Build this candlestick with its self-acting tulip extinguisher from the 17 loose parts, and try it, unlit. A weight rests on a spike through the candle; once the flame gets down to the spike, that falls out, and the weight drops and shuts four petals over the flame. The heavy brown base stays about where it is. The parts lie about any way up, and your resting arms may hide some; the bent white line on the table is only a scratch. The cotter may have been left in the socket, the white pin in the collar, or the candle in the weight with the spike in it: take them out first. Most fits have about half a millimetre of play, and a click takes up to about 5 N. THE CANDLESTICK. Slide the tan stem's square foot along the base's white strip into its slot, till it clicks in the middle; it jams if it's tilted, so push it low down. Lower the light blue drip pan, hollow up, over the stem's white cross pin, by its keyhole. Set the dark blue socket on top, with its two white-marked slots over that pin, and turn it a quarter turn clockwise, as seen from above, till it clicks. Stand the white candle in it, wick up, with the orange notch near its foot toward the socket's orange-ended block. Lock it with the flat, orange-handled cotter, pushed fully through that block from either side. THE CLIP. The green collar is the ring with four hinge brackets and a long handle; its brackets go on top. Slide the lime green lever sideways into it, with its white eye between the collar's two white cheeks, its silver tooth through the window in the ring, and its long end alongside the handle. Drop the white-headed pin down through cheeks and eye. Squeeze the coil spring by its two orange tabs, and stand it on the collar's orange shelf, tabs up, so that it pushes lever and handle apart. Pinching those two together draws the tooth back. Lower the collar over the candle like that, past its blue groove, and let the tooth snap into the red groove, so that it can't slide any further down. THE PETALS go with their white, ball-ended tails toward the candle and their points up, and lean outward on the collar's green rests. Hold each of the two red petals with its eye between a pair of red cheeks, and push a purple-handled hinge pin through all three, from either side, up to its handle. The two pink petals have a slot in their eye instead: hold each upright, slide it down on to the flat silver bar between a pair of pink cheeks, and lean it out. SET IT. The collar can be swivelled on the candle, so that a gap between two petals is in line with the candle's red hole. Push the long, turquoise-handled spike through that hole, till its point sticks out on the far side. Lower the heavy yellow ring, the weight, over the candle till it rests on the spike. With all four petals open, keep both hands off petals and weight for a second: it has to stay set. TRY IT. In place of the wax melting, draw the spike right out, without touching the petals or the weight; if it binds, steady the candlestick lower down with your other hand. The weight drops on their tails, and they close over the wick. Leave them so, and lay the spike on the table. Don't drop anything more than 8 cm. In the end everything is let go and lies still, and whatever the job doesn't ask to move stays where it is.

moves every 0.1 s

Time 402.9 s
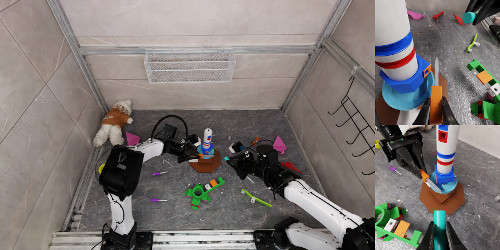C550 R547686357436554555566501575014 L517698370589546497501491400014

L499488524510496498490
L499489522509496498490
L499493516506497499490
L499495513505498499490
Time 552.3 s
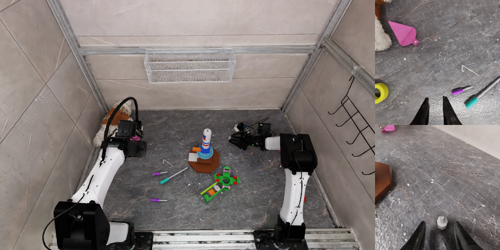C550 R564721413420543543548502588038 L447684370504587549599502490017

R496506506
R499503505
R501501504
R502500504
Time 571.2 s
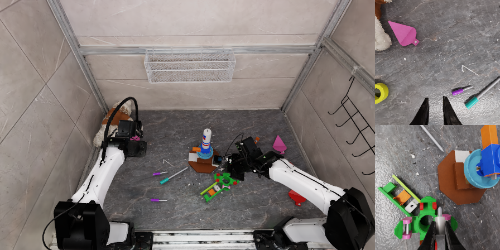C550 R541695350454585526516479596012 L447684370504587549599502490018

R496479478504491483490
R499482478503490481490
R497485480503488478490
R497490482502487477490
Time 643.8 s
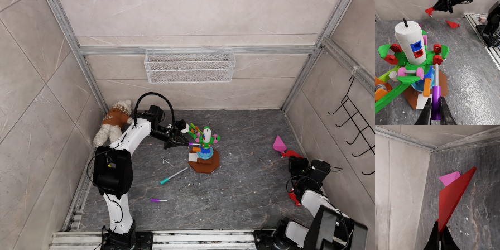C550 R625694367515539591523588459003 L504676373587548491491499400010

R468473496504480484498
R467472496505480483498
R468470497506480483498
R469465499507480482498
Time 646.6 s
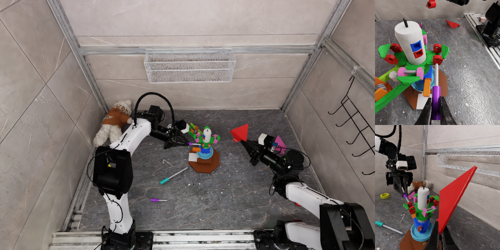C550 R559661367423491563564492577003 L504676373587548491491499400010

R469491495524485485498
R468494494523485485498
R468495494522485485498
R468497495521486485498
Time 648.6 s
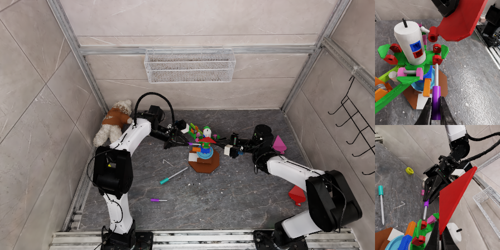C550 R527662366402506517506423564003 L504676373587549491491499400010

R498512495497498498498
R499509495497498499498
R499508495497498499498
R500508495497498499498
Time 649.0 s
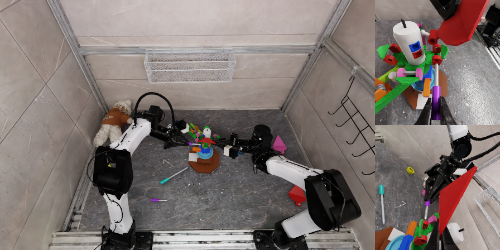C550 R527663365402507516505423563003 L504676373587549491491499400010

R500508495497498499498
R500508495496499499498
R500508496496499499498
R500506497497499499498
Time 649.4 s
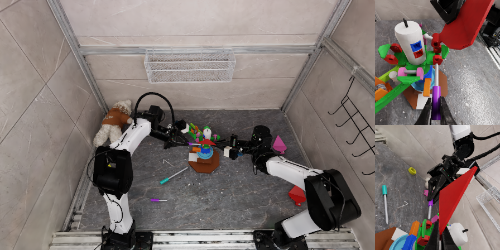C550 R527664365401508515504424565003 L504676373587549491491499400010

R500503499
hold
hold
hold
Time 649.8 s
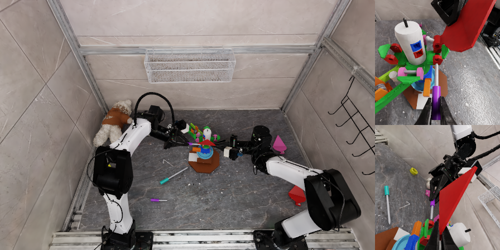C550 R527665364401508514503425566003 L504676373587549491491499400010

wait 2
R501502502499500499498
R502504503498499498498 L500501500
R502503503
R502503503
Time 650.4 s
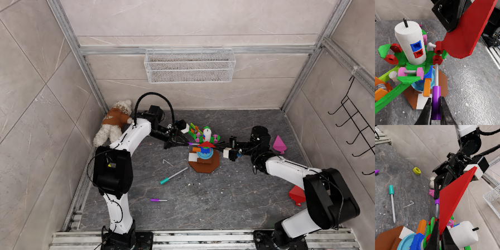C550 R527668364401511513501427568003 L504676373587549491491499400010

R501500503
R501501504
R501502504
R501500503
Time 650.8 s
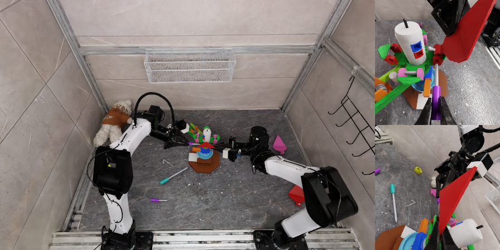C550 R527669364401511512500428569003 L504676373587549491491499400010

R502498502
R502497501
R502497501
R502497501
R502497501
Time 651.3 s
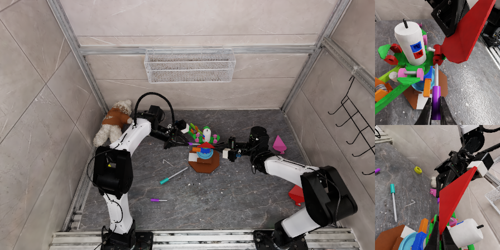C550 R527669364401511512500427569003 L504676373587548491491499400010

R502497501
R502498501
R502498501
R501499501
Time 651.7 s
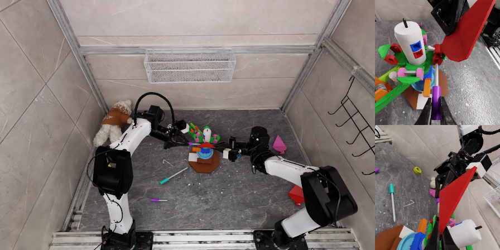C550 R527669364401510512501426568003 L504676373587548491491499400010

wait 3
R500502501
R500504501
R500507501
R500509501
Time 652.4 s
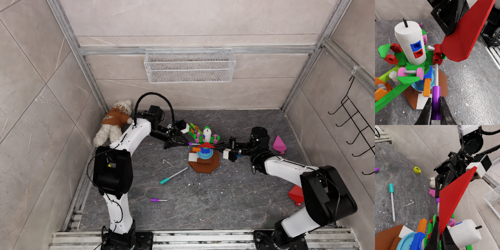C550 R527669364401510513501426567003 L504676373587549491491499400010

R500507501
R500504501
hold
hold
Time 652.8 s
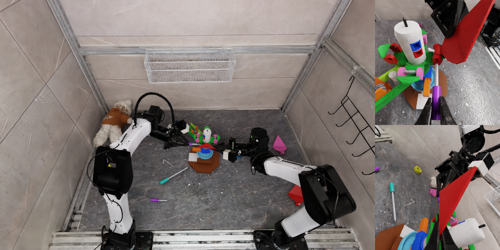C550 R527670364401510513501426567003 L504676373587549491491499400010

R500502501
R500502501
R500502501
R500502501
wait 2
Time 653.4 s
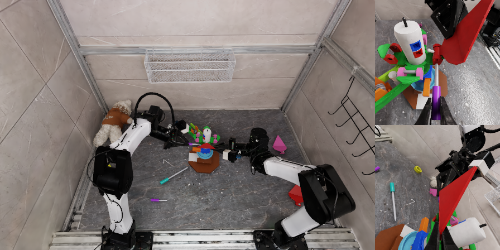C550 R527671364401510513501426567003 L504676373587549491491499400010

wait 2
L502500500
L505500500
L507500500
L509500500
L508499499
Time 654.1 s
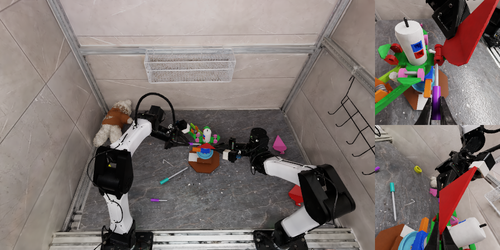C550 R527671364401510513501426567003 L505677373587549491491499400010

L506499499
L504499499
L503499499
L503499499
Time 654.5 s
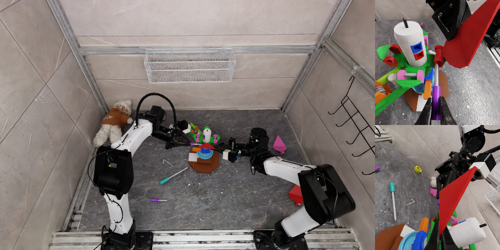C550 R527671364401510513501426567003 L505677373587549492491498400010

L503498499
L502498499
L502498499
L502498499
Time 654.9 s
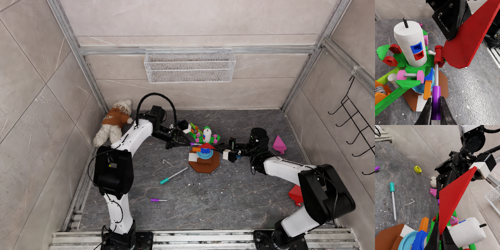C550 R527671364401510513501426567003 L506677373587549492491498400010

L501498499
L501498499
L501498499
L501498499
L501498499
L501499499
L501498499
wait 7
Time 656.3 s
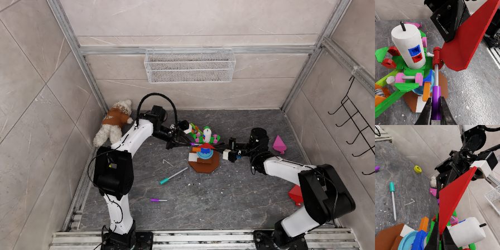C550 R527671364401510513501426567003 L506676373587549491490499400010

L499500502
L497501503
L497501503
L500501503
L504501501
L506501501
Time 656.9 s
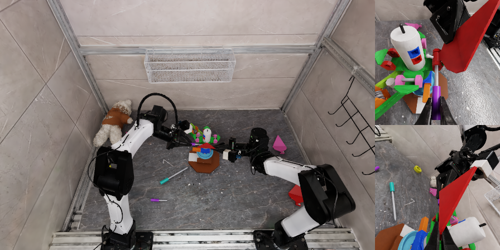C550 R527671364401510513501426567003 L507676373587549491491499400010

L507501501
L509501500
L510501500
L510501500
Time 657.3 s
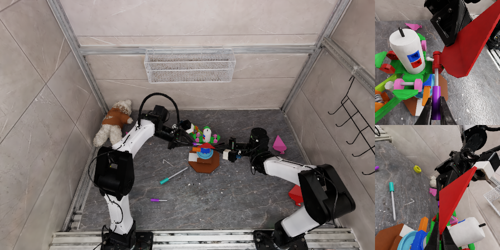C550 R527671365401510513501426567003 L509676373587549491491498400010

L511502500501500499491
L511502500
L511502499
L509501499
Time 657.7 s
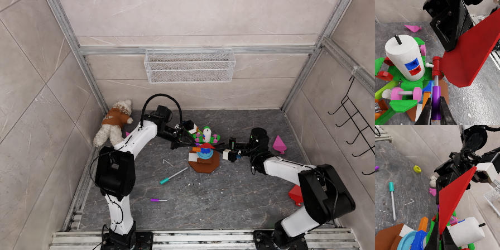C550 R527671365401510513501426567003 L511676372587548491490499400010

L508501499
L508501499
L509501499
L508501499
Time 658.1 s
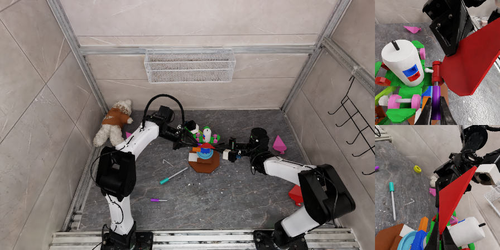C550 R527671365401510513501426567003 L514676372587548491490498400010

L509500500
L510500499
L509500499
L507501500
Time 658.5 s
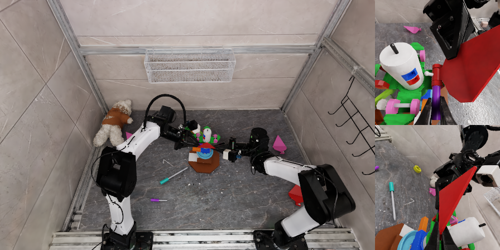C550 R527671365401510513501426567003 L515676372587548491491497400010

L507501500
L506501500
L506501499
L507501499
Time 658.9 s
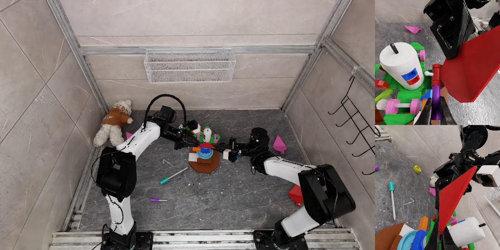C550 R527671365401510513501426567003 L515676372587548492492497400010

L506501499
L505501499
L504501499
L504501499
L504501499
L502501500
L499500501500500500491
R499500499500499500514 L499500501500500500514
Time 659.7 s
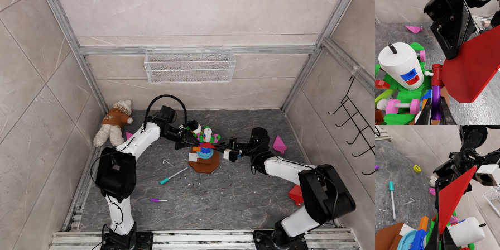C550 R528671365401510513502426567004 L516676372587548492492498400010

R499500499500499500512 L499500501500500500512
R499500500500500500509 L499500501500500500509
R500498501 L496501502
R501497502 L495501502
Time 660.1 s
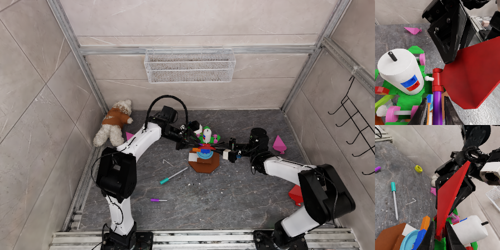C550 R527672364401511513501427569014 L517676372587548492491500400021

R501497501 L496501502
R501497501 L497501501
R501497501 L498501500
R500497501 L498501500
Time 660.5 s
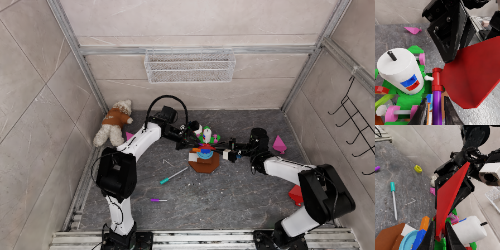C550 R527671365401511513501427568014 L517676372587548492491499400021

R501498501
hold
hold
hold
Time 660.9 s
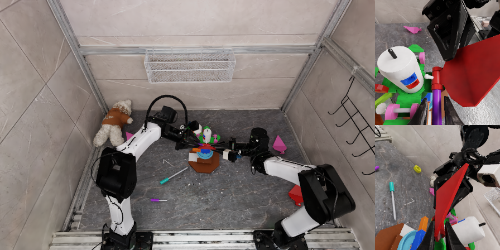C550 R527671365401510513501426567014 L516676372587548492491498400021

hold
R510499498 L492496501
R520498497 L484492502
R530499492496503500500 L472495495501500504500
R535500486493506500500 L466500486502500508500
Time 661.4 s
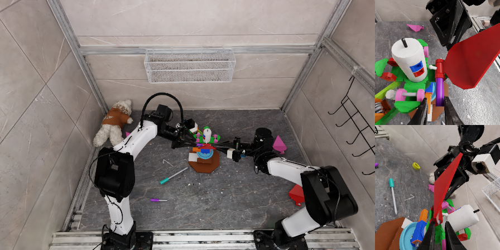C550 R533671366402511518504427569014 L511675373587549493493498400021

R526499483493505500500 L472504481501501508500
R520500484491506500500 L473513474502501512505
R518503486488508500500 L473524471501501516505
R520506486486510499500 L470532469500500519500
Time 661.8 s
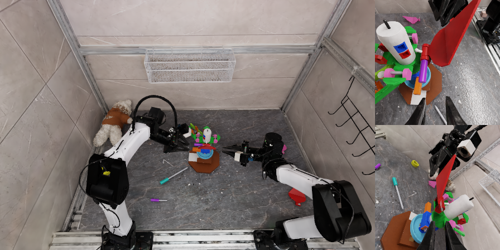C550 R540671361404512524510431572014 L503676366582556494493499400025

R522506488485512499505 L468533469501499521500
R522506490484513499505 L466533470502499521500
R522509490483514499500 L466532471502499521500
R522511490483514500500 L466532471502499521506
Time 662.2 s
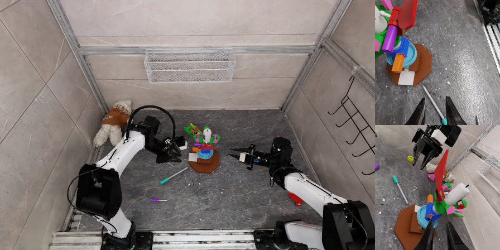C550 R547670359408516535519439577018 L494683356572569495495499400026

R522512490483515500500 L465533471501499522506
R522512490483514500500 L464533471501499522500
R522512490483514499505 L464532472501499522500
R522512489483514499505 L463533471501499522500
